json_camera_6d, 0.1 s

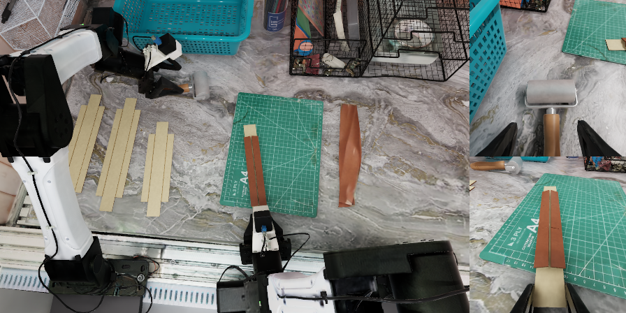R 57 137 704, -6 -68 73, 99 -11 -3, 29. L -144 -194 794, 80 11 59, 14 92 -36, 64. Camera 721, -4 -36 -93
{"right": {"position": [0.057, 0.137, 0.704], "rotation": [-0.097, -0.720, -0.687, 0.994, -0.110, -0.025], "gripper": 0.029}, "left": {"position": [-0.144, -0.194, 0.794], "rotation": [0.588, -0.370, -0.719, 0.138, 0.922, -0.362], "gripper": 0.064}}

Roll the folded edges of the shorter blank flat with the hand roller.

{"right": {"position": [0.057, 0.137, 0.704], "rotation": [-0.097, -0.720, -0.687, 0.994, -0.110, -0.025], "gripper": 0.000}, "left": {"position": [-0.140, -0.192, 0.800], "rotation": [0.587, -0.366, -0.722, 0.136, 0.924, -0.358], "gripper": 0.064}}
